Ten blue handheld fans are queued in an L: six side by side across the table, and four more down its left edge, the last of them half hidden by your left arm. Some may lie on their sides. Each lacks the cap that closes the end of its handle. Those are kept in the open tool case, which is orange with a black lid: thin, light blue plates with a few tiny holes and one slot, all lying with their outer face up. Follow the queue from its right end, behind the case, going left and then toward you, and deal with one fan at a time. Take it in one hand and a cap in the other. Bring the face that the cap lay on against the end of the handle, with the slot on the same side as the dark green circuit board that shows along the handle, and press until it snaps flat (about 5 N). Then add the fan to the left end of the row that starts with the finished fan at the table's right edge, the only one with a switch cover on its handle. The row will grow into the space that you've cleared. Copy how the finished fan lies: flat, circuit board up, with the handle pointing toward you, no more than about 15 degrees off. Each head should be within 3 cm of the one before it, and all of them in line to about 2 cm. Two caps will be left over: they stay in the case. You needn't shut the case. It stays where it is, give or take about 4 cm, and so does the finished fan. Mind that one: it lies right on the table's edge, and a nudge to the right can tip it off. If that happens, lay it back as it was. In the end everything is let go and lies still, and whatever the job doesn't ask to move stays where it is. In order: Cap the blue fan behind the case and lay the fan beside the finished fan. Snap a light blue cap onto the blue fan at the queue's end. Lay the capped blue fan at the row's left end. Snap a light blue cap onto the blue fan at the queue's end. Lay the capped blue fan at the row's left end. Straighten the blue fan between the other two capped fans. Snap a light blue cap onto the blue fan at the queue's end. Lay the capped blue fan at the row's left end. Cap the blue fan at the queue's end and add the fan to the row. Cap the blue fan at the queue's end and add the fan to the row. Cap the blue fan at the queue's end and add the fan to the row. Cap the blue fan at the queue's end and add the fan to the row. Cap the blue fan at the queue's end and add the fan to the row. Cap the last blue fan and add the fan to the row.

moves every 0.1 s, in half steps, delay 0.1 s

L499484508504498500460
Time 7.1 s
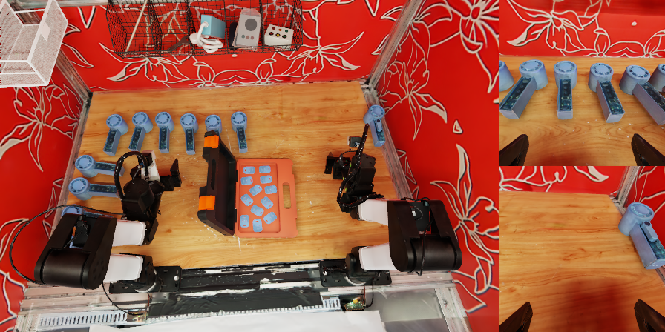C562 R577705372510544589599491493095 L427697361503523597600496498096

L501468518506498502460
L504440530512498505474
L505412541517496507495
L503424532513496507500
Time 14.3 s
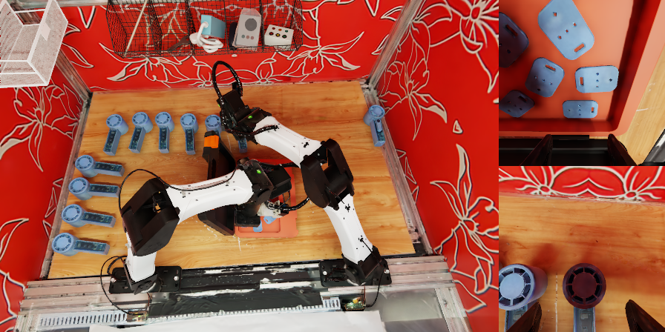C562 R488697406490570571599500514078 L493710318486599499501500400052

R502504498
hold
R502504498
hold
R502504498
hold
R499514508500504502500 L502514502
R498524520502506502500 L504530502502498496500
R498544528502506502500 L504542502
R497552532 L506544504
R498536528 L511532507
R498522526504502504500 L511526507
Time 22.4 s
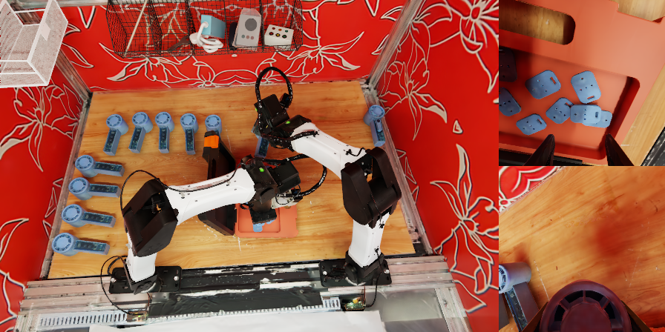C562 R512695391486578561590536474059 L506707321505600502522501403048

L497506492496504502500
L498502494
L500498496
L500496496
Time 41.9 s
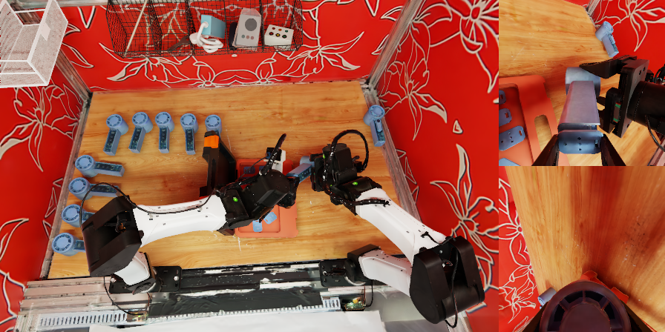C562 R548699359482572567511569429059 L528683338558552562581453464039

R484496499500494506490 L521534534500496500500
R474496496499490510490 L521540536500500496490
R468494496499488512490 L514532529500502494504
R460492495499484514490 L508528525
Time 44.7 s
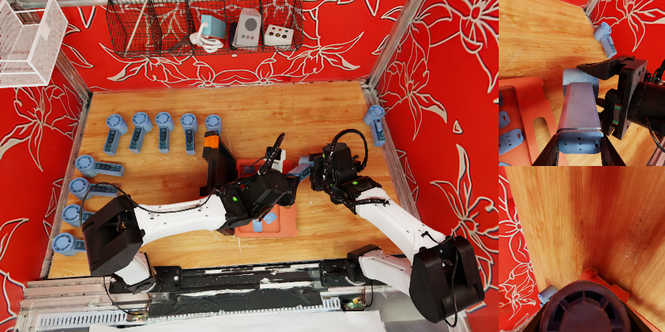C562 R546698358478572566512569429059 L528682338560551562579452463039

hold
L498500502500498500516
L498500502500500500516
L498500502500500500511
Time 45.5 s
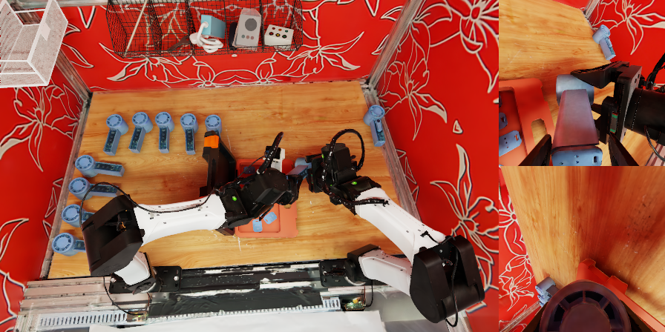C562 R543698357473572564513568428058 L528682339560550562579450464054

R530508526504508496490 L472490474500500506500
R535514537505498490490 L453482484503498518500
R537520545507488483490 L442470501506496527500
R532510551510478477490 L444478530509496541500
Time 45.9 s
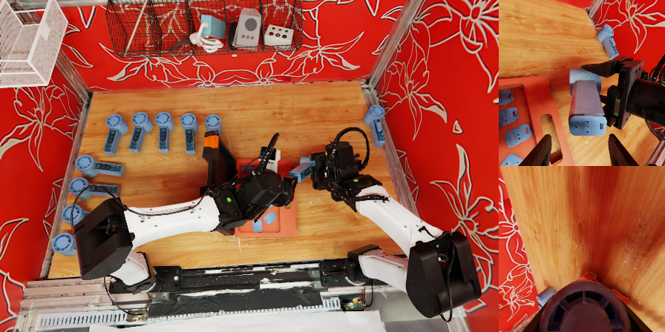C562 R549701360478573564513568428058 L523680338558552563581453464054

R526498554512470473490 L448486550510496553500
R522486558514468469490 L454494569507498559523
R522484558514466469490 L460512571503502562523
R524486554513466467490 L466538570495508566513
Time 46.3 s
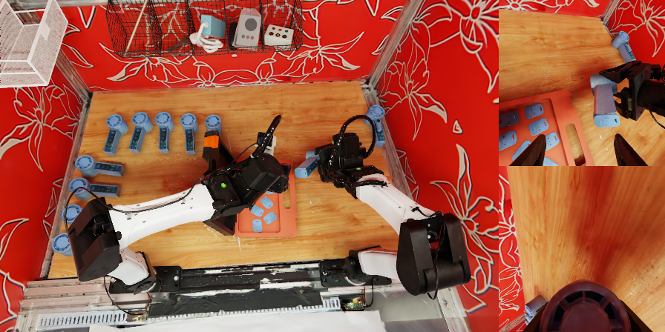C562 R554701368481574564529567432058 L517674346546557568589470465070

R528490554511466467490 L467552568489510567500
R530490554509466465490 L471554566485512563500
R530492553507466464490 L473554562481516559500
R532494551507466464490 L472558556476518552500
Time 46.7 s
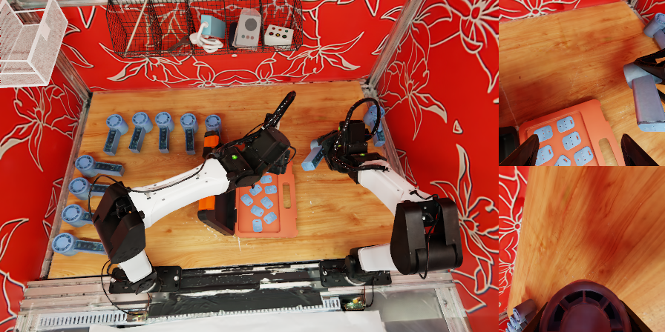C562 R559698378483573566548565441058 L513677360529569566594494466077

R532496547505466464490 L470560554472518548500
R534500547505468464490 L468562550471518542500
R534500547505468464490 L466564548469518536500
R536500547503468464490 L461562543467518532500
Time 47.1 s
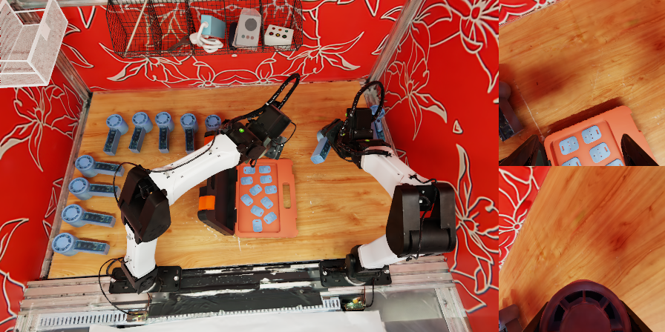C562 R565696386487573567566557451058 L509683372517579559592508462077

R536500549503466464490 L459560543468516526500
R538500549503466464490 L455554541468514522500
R536502547503466466490 L451552538469512518500
R537506545503466466490 L447548536471512514500
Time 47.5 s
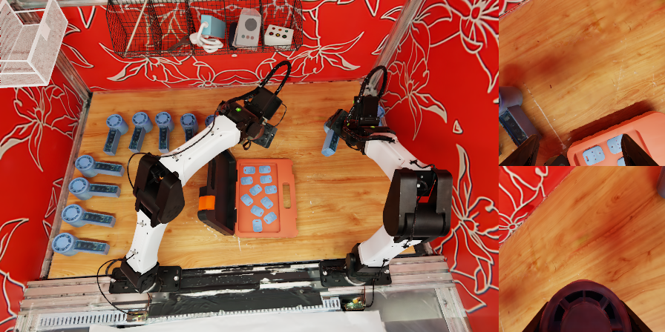C562 R571694395490573568581546463058 L502688383510586550590513458077

R537506545503466466490 L445546536471510512500
R535508545505466466490 L441540534473508508500
R535508545505466466490 L441536534476508504500
R535512545505466466490 L438534527476506502500
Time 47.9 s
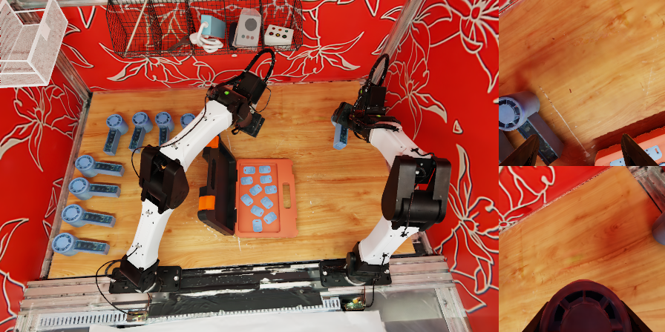C562 R577693403492572569592532477058 L492691393507590543590513457077

R534512547505468466490 L438528527478506500500
R535514545505468466490 L438524527482504499500
R533516545505468466490 L436524525482504499500
R529522540504472472490 L440522523486502497500
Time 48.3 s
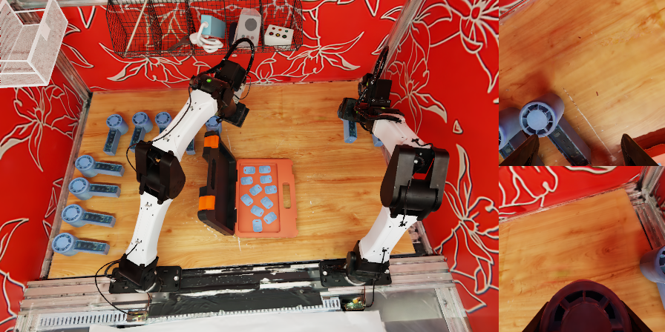C562 R583693411495571570598516491058 L480692401507592539591511459077

R523526536504476478490 L450520522490502495500
R516528529505482484490 L461522515490502495500
R512524527505486488490 L475520512492504495500
R510518527507488490490 L485518511494504496500
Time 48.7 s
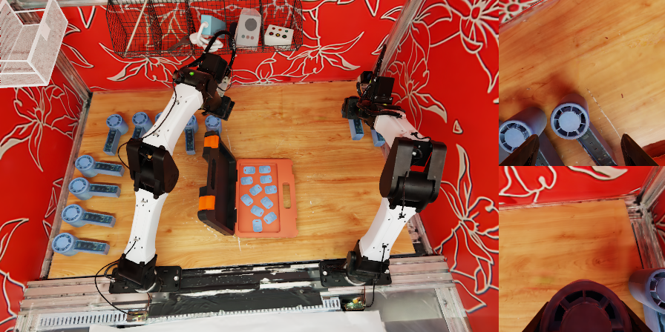C562 R587697415496571570600505501058 L469691407507592539592509462077

R508510525506490494490 L493518508494504496500
R507512519506494496490 L498526502492504497500
R503514512504496500490 L500530500492504497500
R501520508 L500536498492504497500
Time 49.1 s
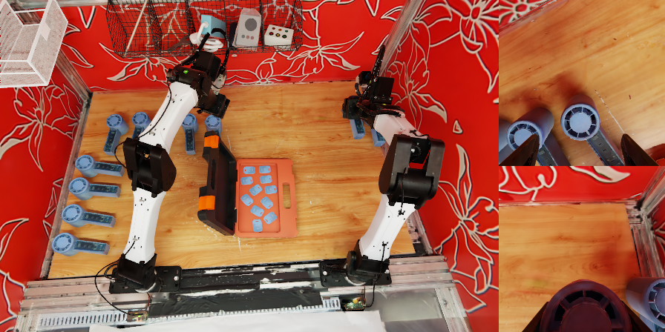C562 R588698417496570571600501505058 L466691408507592539592508463077

R500524504 L498540496490504497500
R500530502500498502490 L497542492490502499500
R500532500 L498532494492502497500
R500534498 L502524494492504497500
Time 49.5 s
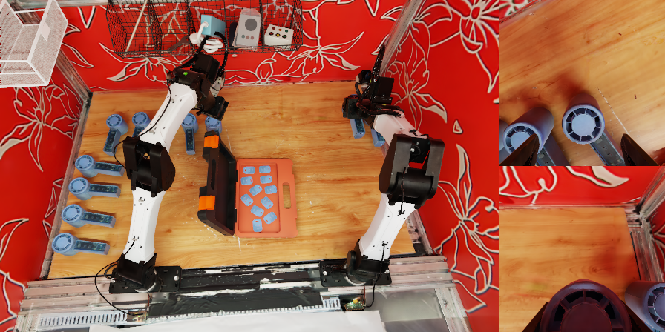C562 R588697418496569572600501505059 L465695408507593537593508463077

R498534496 L504512496494504498500
R498532494 L506508496496504498500
R498532494496498504490 L506508496496504498500
R498528496496498504490 L506508496496504498500
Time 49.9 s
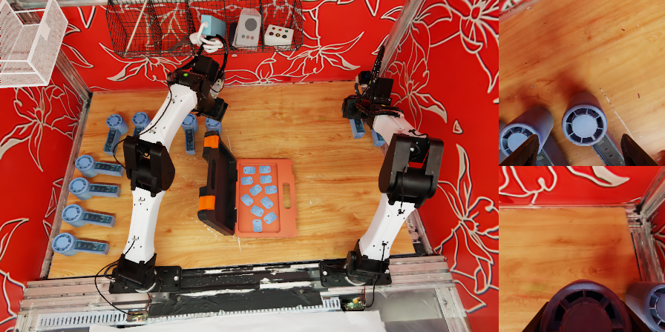C562 R588699418496569572600501505059 L464696408506593536593508463077

R500518498 L506508496496504498500
R500504500 L506508496496504498500
L504508496
R500496502 L502508496
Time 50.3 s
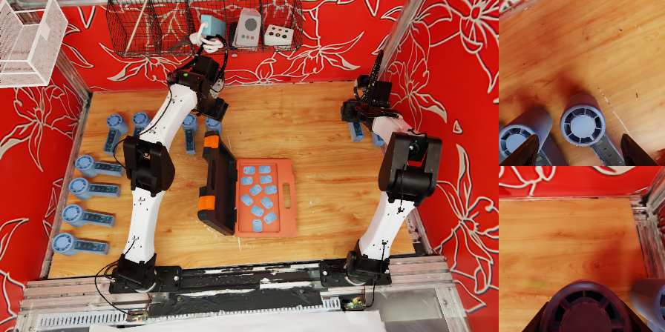C562 R588702418494570571600502506059 L465696408508593536592507462077

L500508496
L500508498
L498508498
L500504498
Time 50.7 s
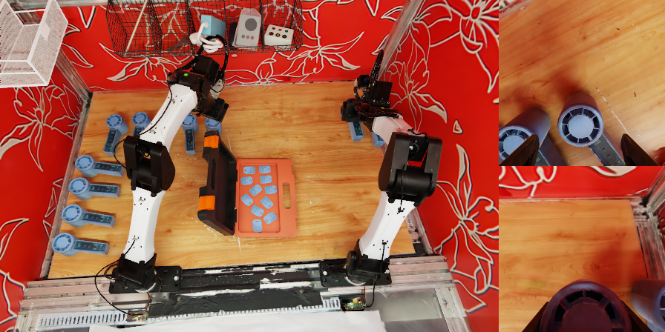C562 R588702418494570571600502506059 L465697407508593535592506461077

L498502498
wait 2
R510496507506502498490
R521496514514504497490
R529504512516506497490
R531514508514506499490
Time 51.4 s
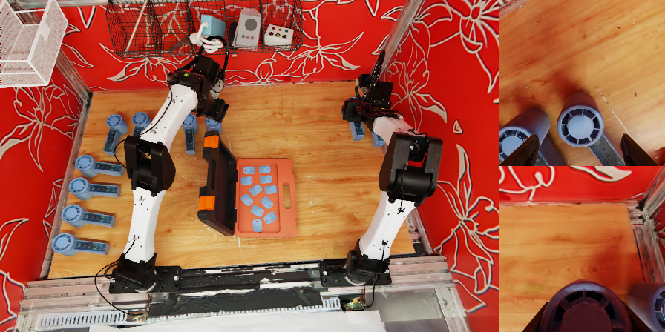C562 R590702419495568573600502505059 L465697407508594534592506461077

R519526508508504501490
R508534507
R498530506
R494532502 L500496502
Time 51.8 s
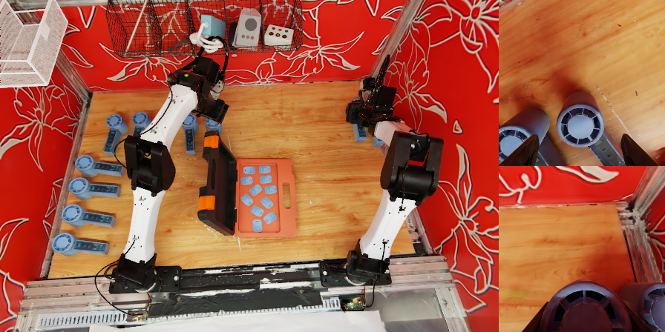C562 R594705419498565576600501502059 L465698407508594534592506461077

R496528502 L500494502
R496524502 L502496502
R496524502 L502496502
R494524502 L502496502
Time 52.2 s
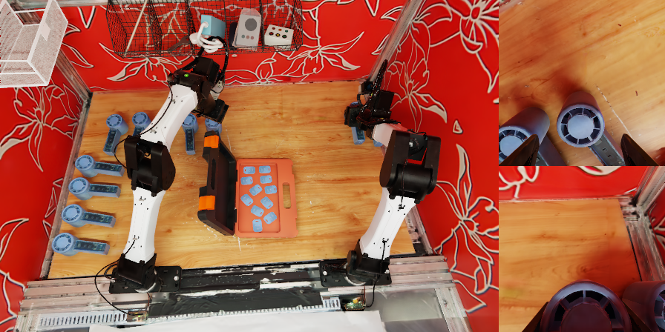C562 R594709419497565576600501503059 L465698407508594534592506461077

R494518500 L500496502
R494520500 L500496502
R496522500 L502496502
R494520500 L502496502
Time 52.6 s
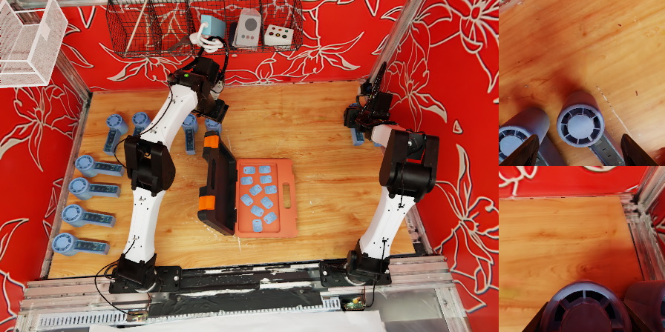C562 R594710420497564577600501503059 L465698407508594534592506461077

R494522498 L500496502
R494522498498500502490 L502496502
R494516498 L502496502
R494516498 L502496502
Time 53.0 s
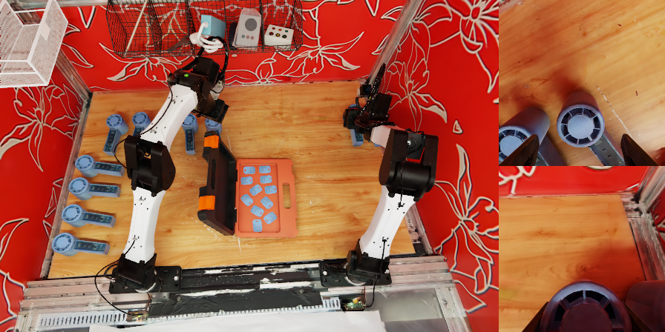C562 R594712420497564577600501503059 L465698407508594534592506461077

R494518498 L502496502
R494518498 L502496500
R494518498
R496518496
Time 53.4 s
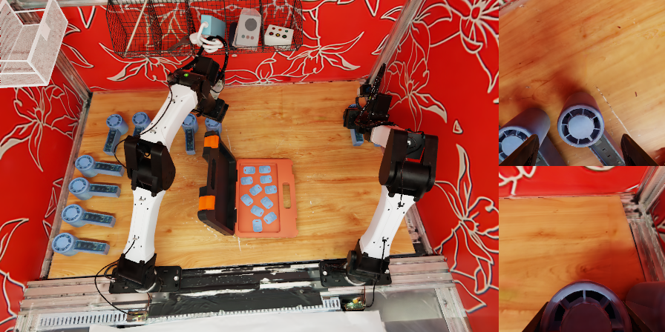C562 R594711420498564577600501503059 L465697407508594534592506461077

R498518494
R498518494
R499516492
R497516492494500502490
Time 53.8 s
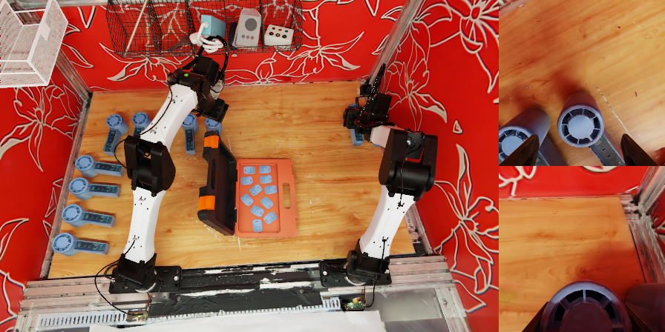C562 R594712420498563578600501503059 L465697407508594534592506461077

R499514492494500502490
R499514492494500502490
R499514492494500502490
R497514492494500502490
R497512492494500502490
R499512492494500502490
